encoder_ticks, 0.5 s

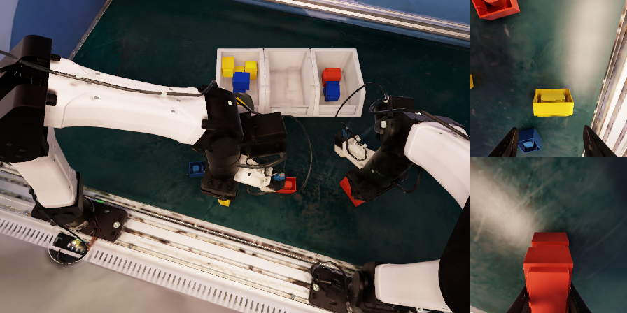R joints 8 86 46 -50 1 -36, 218 -274 42, -2 -1 -100, 70 -71 -1, 31. L joints -63 104 73 -58 0 24, 142 12 74, 0 0 -100, -100 -3 0, 63. Camera -87 -78 699, 42 13 -90, 28 -96 -1
2145,3022,2568,1480,2057,1633,31,1327,3227,2881,1388,2052,2327,63

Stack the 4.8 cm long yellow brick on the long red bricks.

2144,3048,2558,1497,2061,1636,0,1327,3227,2881,1388,2052,2327,63
